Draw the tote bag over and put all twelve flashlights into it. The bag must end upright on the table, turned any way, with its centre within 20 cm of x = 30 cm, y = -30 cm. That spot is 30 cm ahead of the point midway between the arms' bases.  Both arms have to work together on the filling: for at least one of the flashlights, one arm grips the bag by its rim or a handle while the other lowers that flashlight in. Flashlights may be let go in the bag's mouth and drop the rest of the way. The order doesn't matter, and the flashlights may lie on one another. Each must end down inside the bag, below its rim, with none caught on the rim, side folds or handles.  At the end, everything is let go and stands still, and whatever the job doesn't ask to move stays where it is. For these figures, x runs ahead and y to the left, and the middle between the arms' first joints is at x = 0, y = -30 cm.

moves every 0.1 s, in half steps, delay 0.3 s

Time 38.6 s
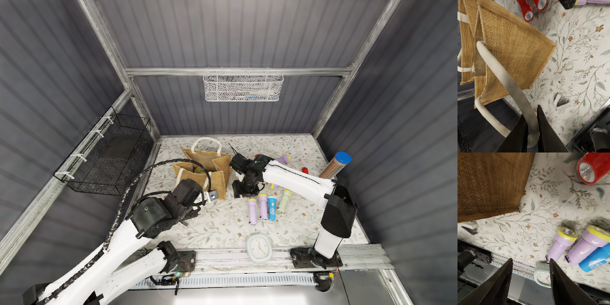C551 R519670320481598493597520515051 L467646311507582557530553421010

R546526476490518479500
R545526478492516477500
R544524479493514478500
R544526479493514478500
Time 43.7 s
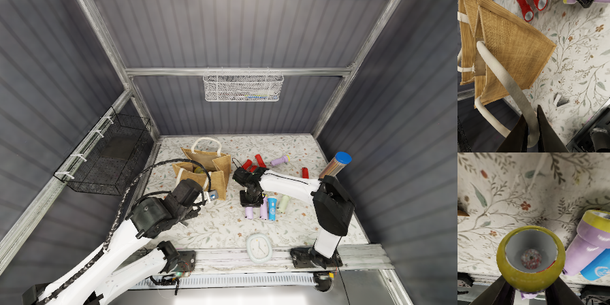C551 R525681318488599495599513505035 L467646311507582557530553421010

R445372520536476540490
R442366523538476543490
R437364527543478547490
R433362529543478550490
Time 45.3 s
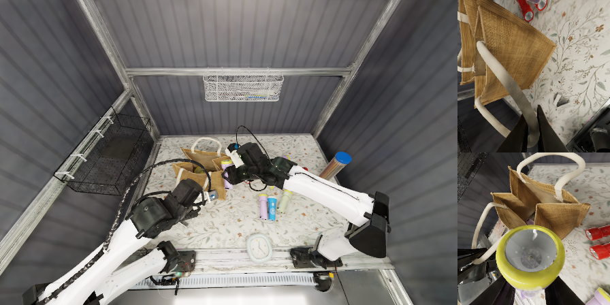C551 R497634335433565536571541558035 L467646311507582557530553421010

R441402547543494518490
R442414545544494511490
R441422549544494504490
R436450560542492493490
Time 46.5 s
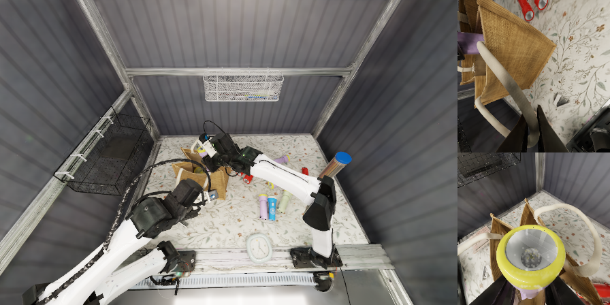C551 R476638352436562545563507578035 L467646311507582558530553421010

R486474500509498508490
R486478500508498510490
R484484499508498510490
R484486499508498510490
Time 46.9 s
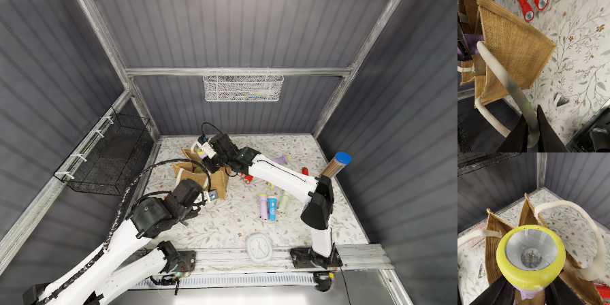C551 R476639353437563545562505579035 L467646311507582558530553421010

R483484500508498510490
R483474500509498511490
R483470500509498511490
R483470500508498510490
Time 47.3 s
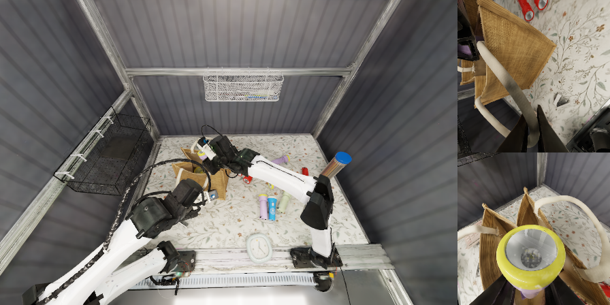C551 R477642352438564545561505579035 L467646311507582558530553421010

R484470499508498510490
R484470499506498512490
R484470499506500512490
R486472500505500511490
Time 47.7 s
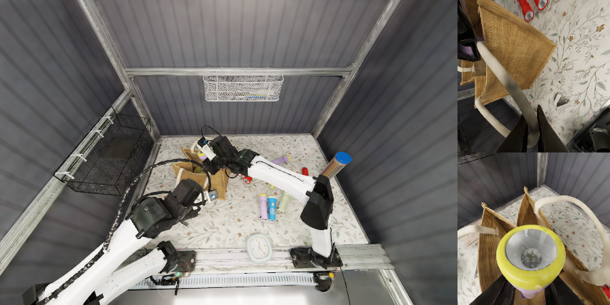C551 R476642353438564545561504579035 L467646311507582558530553421010

R491476499504500508490
R496480502503500507490
R500484503
R502488501
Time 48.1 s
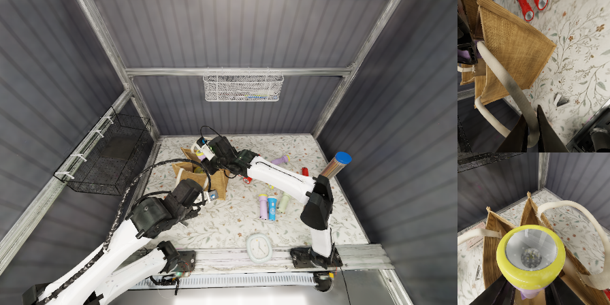C551 R474641352435561546560504580035 L467646311507582558530553421010

R503490500
R503492500
R504492498
R506492499
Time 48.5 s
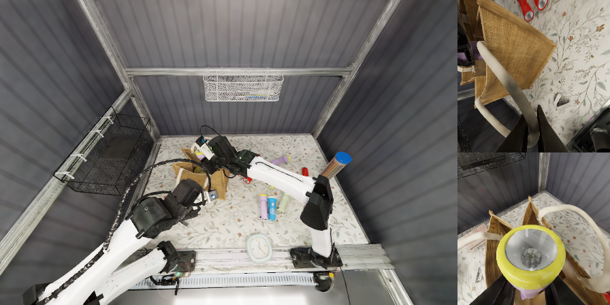C551 R474640353435560546560504580035 L467646311507582558530553421010

R506492499
R504494501
R504492501
R503492500
R504492498
R501494498
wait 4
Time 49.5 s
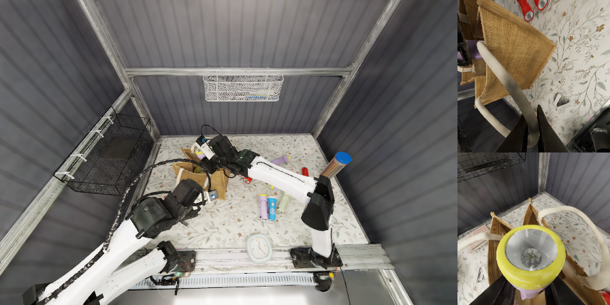C551 R474638352434559546560504580035 L467646311507582558530553421010

hold
hold
R500502500500500497523
R500504500500500497523
R500502500498500499521
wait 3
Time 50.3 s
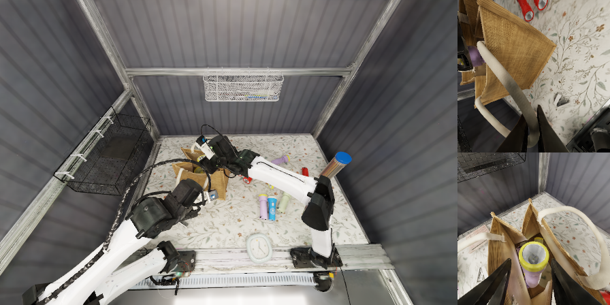C551 R474638352434559546560504580057 L467646311507581558530553421010

hold
R500506500
R500508500
R500508500
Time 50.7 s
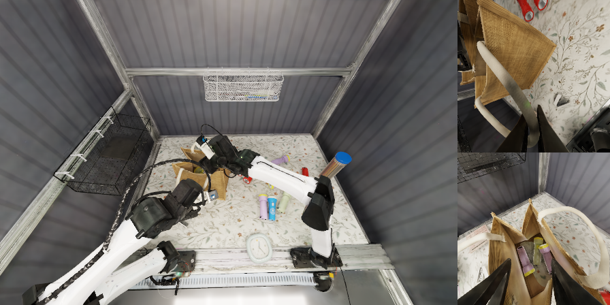C551 R474638352434559546560504580057 L467646311507581558530553421010

R500506500
R500506500
R500506500
R498506499
R500506500
R500506500
R500506500
R498506499
R498506499
R527490497491510496500
R552476495480518493500
R573470493471528492500
R587458495469534493500
R600464496467540492500
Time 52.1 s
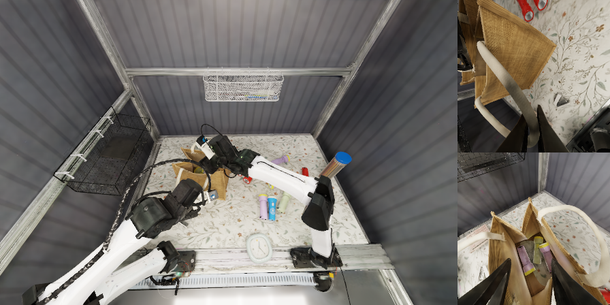C551 R476639351437563545562507578057 L467646311507582558530553421010

R604472494467542492500
R604484494467544492500
R603494496468544490500
R599504501470546491500
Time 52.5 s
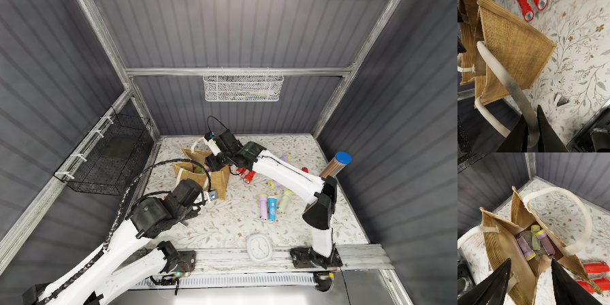C551 R486637351446573543574516565057 L467646311507582558530553421010

R595510503470546491500
R590520507472546491500
R585528511474546492500
R580538514474544492495
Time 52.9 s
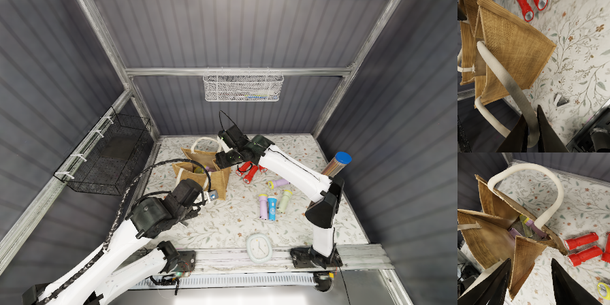C551 R499640352459583539587522545057 L467646311507582558530553421010

R576552517472544491495
R575568515469544488500
R570582515466544486500
R565594516464544485500
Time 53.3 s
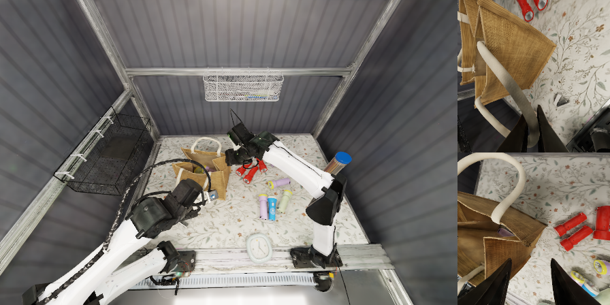C551 R510644355469588535594525522052 L467646311507582558530553421010

R563598515463544484500
R560590512464544485500
R560580512468544487500
R556572514469544488500
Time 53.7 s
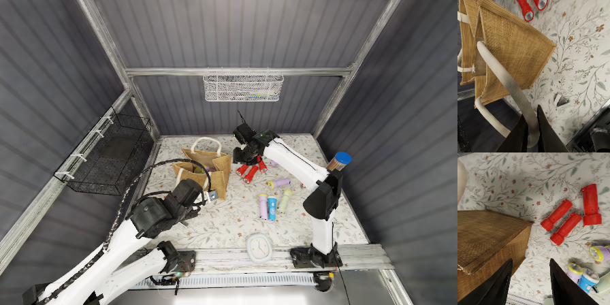C551 R519655359480594527598521497052 L467646311507582558530553421010

R555568516471544489500
R550566515472542491500
R548562509474538489500
R540552501476532488500
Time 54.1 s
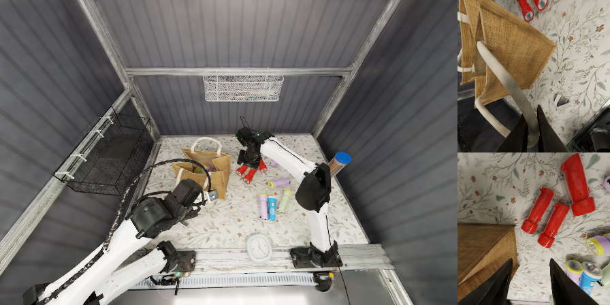C551 R527668364490598517595515473052 L467646311507582558530553421010

R529532496484522491500
R526524494486518492500
R525522493486516492500
R525526496486516492500
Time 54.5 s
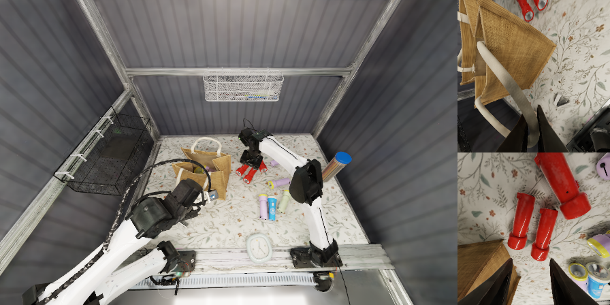C551 R532676367495599509589508456052 L467646311507582558530553421010

R528530495484514491500
R527528492484512491500
R525522493487510491500
R523520492487510491500
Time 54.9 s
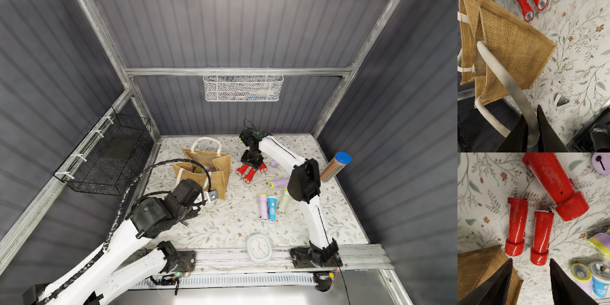C551 R533679368496600506586506449052 L467646311507582558530553421010

R524520490487510491500
R522518489489508492500
R521514488489504492500
R519510487490502493500
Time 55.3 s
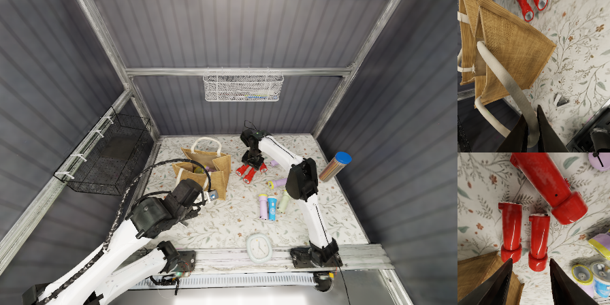C551 R534681369497600503583504445052 L467646311507582558530553421010

R515510486490502493500
R515510486490502493500
R515510486490502493500
R514508488492500494500
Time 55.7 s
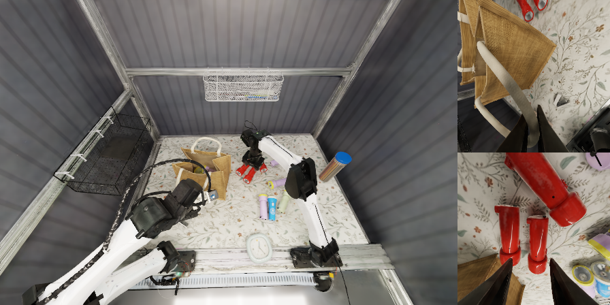C551 R535681369498600503583503444052 L467646311507582558530553421010

R511504491495500497500
R508500496
R504500498
hold
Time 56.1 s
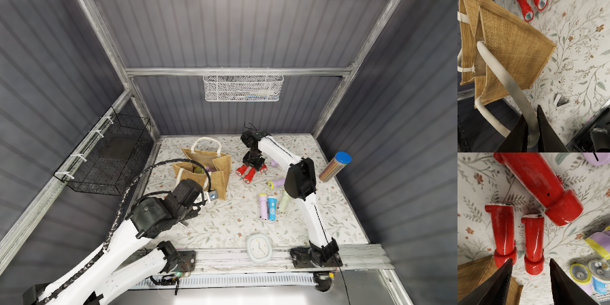C551 R537683367500600499582499443052 L467646311507582557530553421010

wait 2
R502520497
R505542496501496498500
R502556501
R495550514509496504500
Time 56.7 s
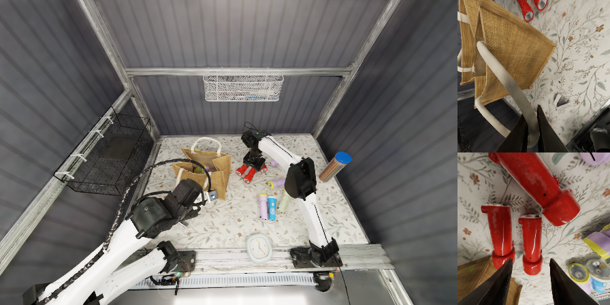C551 R537684367501600497582498443052 L467646311507582557530553421010

R492540521513498506500
R491536523513498506500
R488522528513498506500
R485512531511498505500
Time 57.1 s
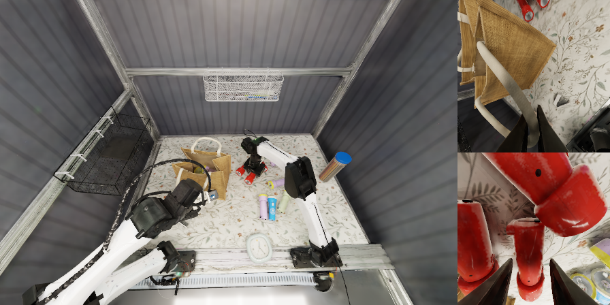C551 R539695363503600493582494444052 L467646311507582557530553421010

R489510526509498504500
R492512519506498502500
R493512517506498502460
R493512517506498502460
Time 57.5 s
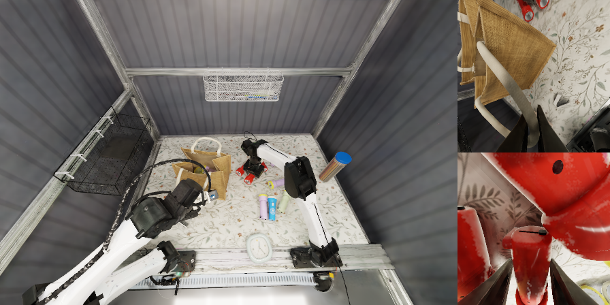C551 R538697365501600496582497443052 L467646311507582557530553421010

R495510514504498501466
R495512514504498501466
R495512514504498501466
R488464514507492505490
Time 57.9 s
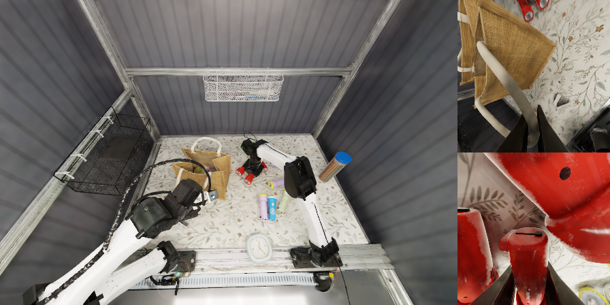C551 R538697366501600497582498443035 L467646311507582557530553421010

R482416512510484507490
R469376505515472513490
R462350495519462515490
R458338483521456519490
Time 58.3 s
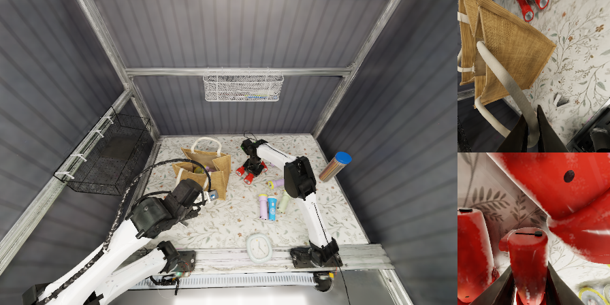C551 R537696367500600498584499445035 L467646311507582557530553421010

R461364483519464518490
R455364481520462521490
R452368478521460519490
R446358479524454522490
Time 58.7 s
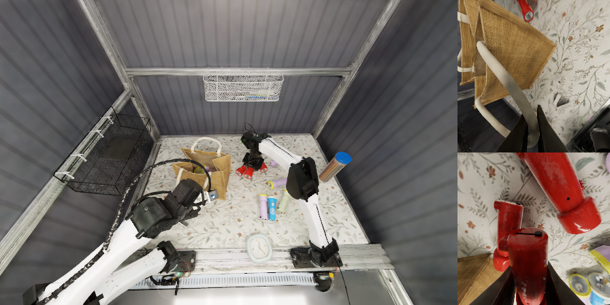C551 R533680368494600506591508459035 L467646311507582557530553421010

R441346476529450525490
R441338473532450527490
R442344474535450527490
R442354474538452526490
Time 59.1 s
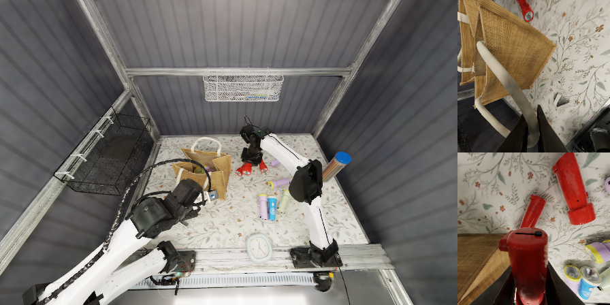C551 R528667368486598512596516478035 L467646311507582557530553421010

R441366476539452525490
R437370478542452527490
R433372485547454530490
R429370487549454532490
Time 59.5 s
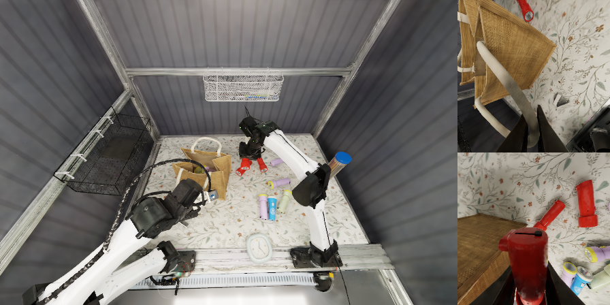C551 R521652365475595520597525501035 L467646311507582557530553421010

R427376486550456533490
R421382487552456531490
R417390483552456531490
R411386484553456532490
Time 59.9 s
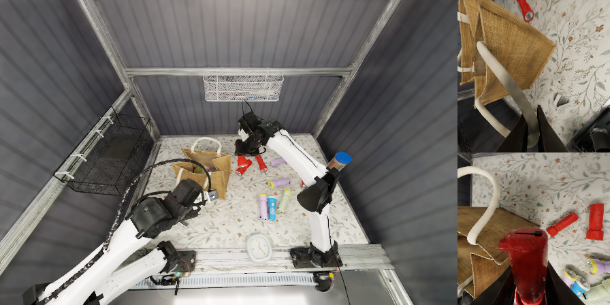C551 R514641364462588529591532525035 L467646311507582557530553421010

R406386481552456534490
R402382480553456537490
R397384477551456535490
R395386473551456535490
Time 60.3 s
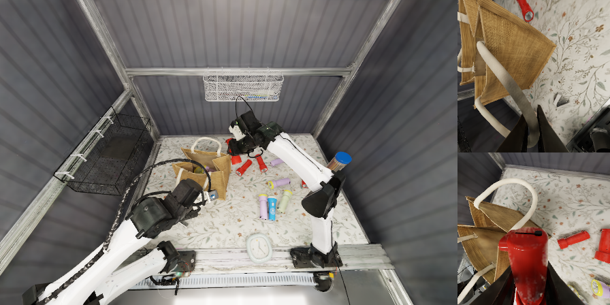C551 R503635362449579535582532547035 L467646311507582557530553421010

R392394469549456532490
R390404469547456530490
R390426469546454522490
R387446473547454516490
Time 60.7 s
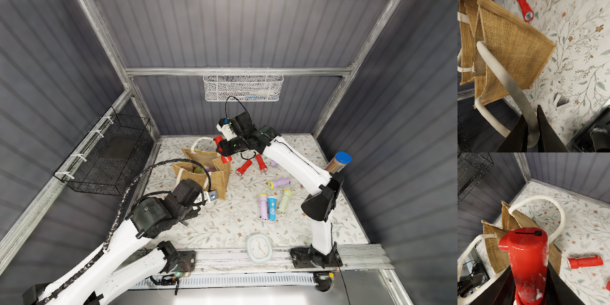C551 R490628359436568537568528567035 L467646311507582557530553421010

R400478472545456502490
R414498469543458494490
R433508473541462490490
R456510479536470491490
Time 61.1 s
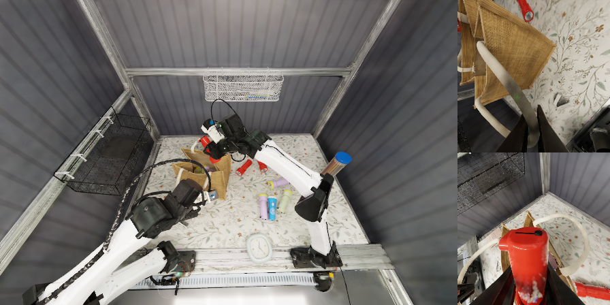C551 R476627356428561533553517583035 L467646311507582557530553421010

R469504485530478492490
R477490491523484499490
R479496492519488501490
R479500492515490503490
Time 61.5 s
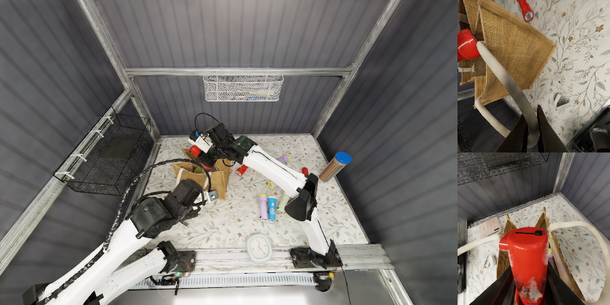C551 R470635353430564530540501592035 L467646311507582557530553421010

R480500491512492504490
R477488491511492508490
R476476493512492511490
R476476493512494511490
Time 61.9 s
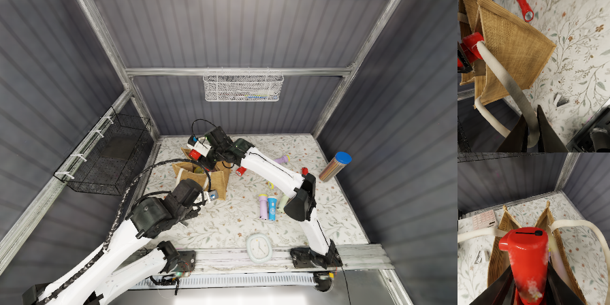C551 R470641353433568529536496593035 L467646311507582557530553421010

R477478491512494511490
R477482491512494511490
R478474490511494512490
R479464488510494514490
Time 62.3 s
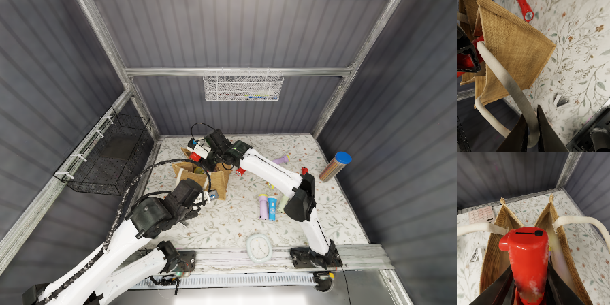C551 R469643353433568530535494593035 L467646311507582557530553421010

R483460486508494513490
R484456484506494512490
R484454484506494512490
R485454483506494512490
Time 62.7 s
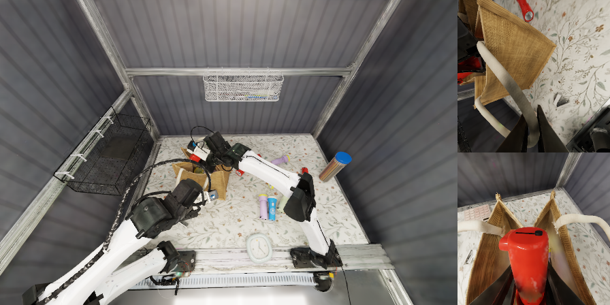C551 R468646354433568531535492593035 L467646311507582557530553421010

R485456483506494512490
R488458486506494509490
R492462490504496508490
R497470500504498508490
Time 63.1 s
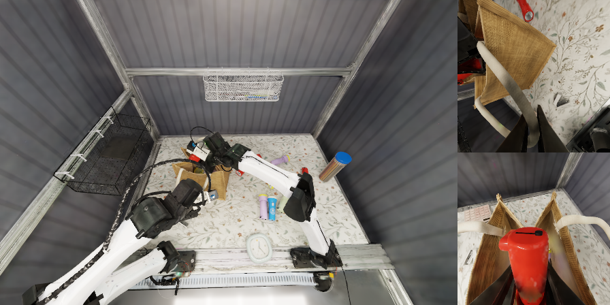C551 R467645353432567531534492594035 L467646311507582557530553421010

R501474506503500507490
R501480508504500505490
R501490508
R501498506
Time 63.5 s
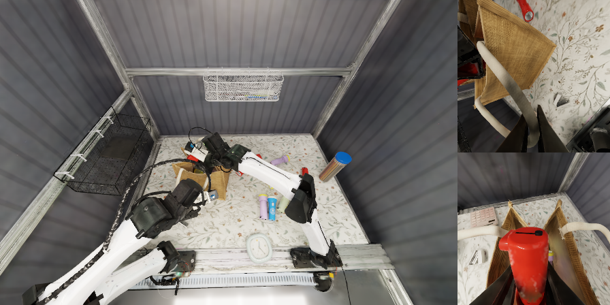C551 R466642350430565530532491594035 L467646311507582557530553421010

R501500506
hold
R500500503500502500523
R500500503500502500523
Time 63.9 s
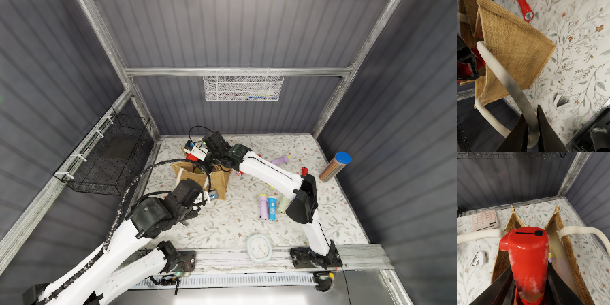C551 R466640350429563530532491594035 L467646311507582557530553421010

R500502503500502500521
R502506501
R503508500
R503508500
R525486506488512496500
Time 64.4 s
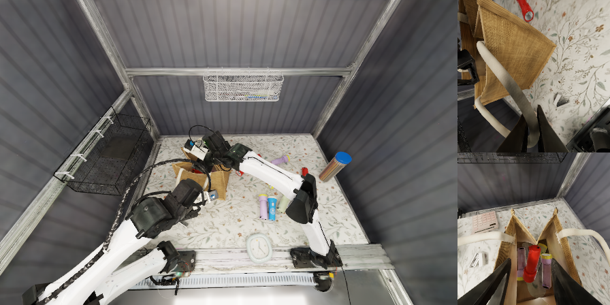C551 R465639351428562531532490594057 L467646311507582557530553421010

R548464512480524498500
R564458520471534499500
R577472527465542498500
R579492526461546497500
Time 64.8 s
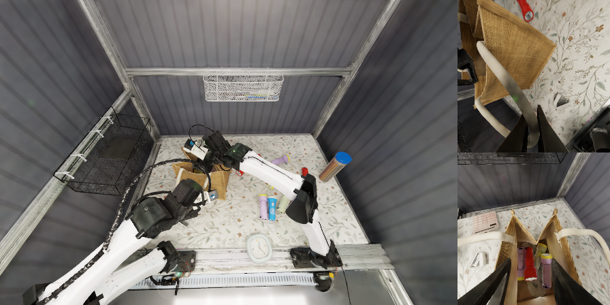C551 R466636351428562531534493594057 L467646311507582557530553421010

R579504523458546497500
R576512521458546500500
R573510521459548503500
R571510525461548507500
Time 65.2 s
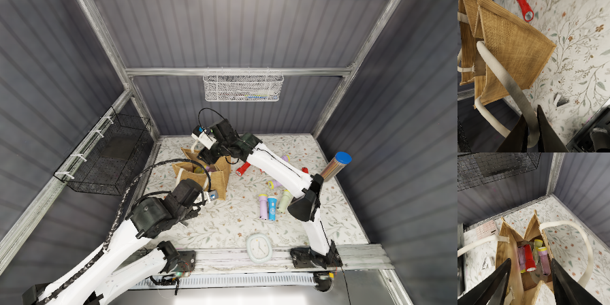C551 R476629356433565536552507585057 L467646311507582557530553421010

R569514524461548507500
R568526525461546507500
R565538526459546506500
R563552525456546504505
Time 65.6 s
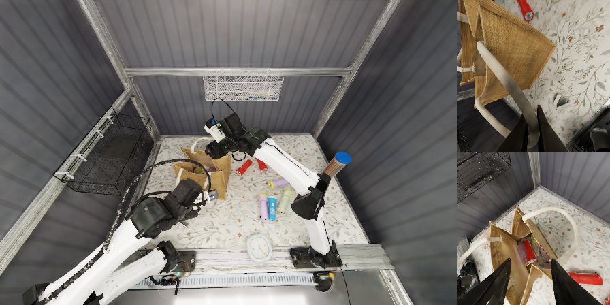C551 R486627361437567539568523570057 L467646311507582557530553421010

R561556525456546504505
R559562524454544502500
R558570521454544500500
R556578522452544498500
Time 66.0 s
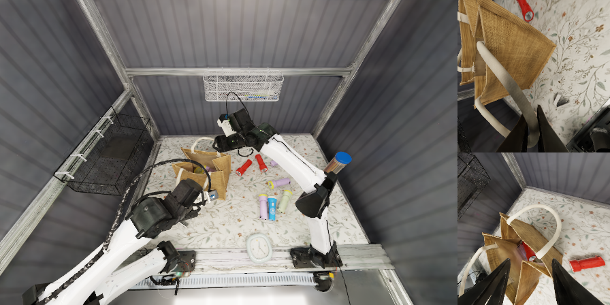C551 R494628366442569542579537549061 L467646311507582557530553421010

R553586522451544497500
R550598523450544495500
R549610524449542493500
R550622520448542491500
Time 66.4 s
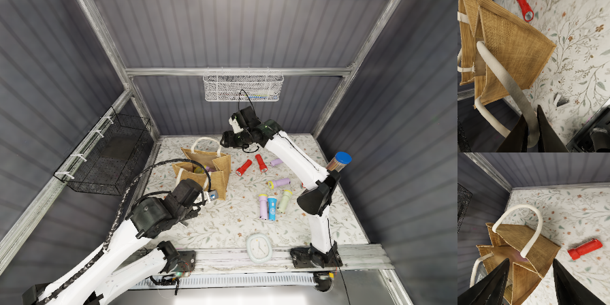C551 R503631370447574542585546525061 L467646311507582557530553421010

R550626515448542491500
R550626513451542490500
R549628510454542490500
R550634508455540488500
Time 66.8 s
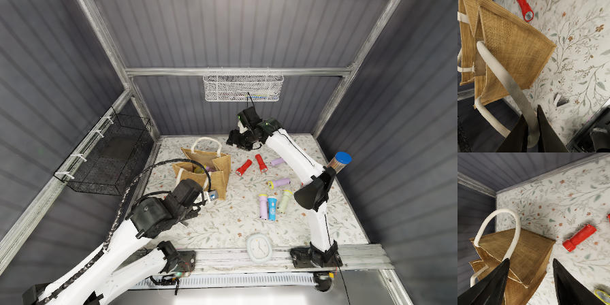C551 R510640375455581538587549498061 L467646311507582557530553421010

R551644504454540485500
R551648504455538484500
R554650503457538482500
R543622498465528483500
